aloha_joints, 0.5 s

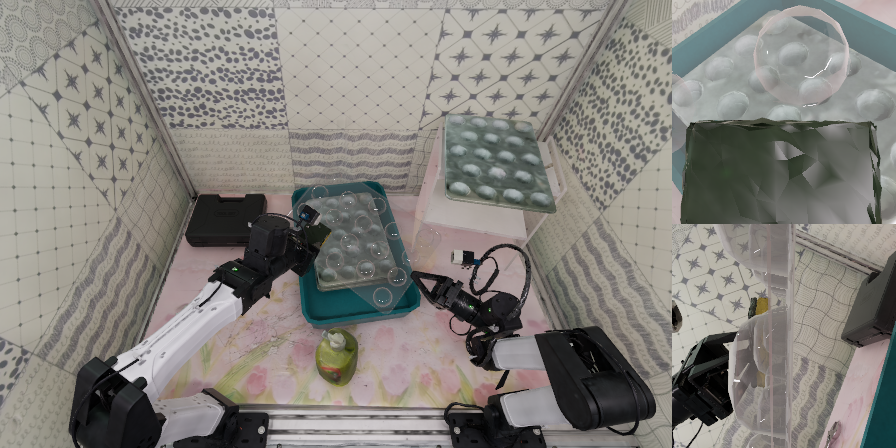R joints 9 82 11 83 -48 76, 279 -136 210, 55 83 13, 38 -11 -92, 4. L joints -29 72 57 -15 -1 13, 353 118 248, 76 -41 -51, -55 -81 -18, 51. Camera -119 55 884, 64 0 -77, 0 -100 0
[-0.499, 1.256, 0.996, -0.265, -0.019, 0.226, 0.55, 0.160, 1.430, 0.188, 1.450, -0.834, 1.327, 0.04]

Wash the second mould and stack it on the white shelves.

[-0.497, 1.262, 1.001, -0.285, -0.014, 0.229, 0.50, 0.160, 1.426, 0.189, 1.469, -0.836, 1.330, 0.00]
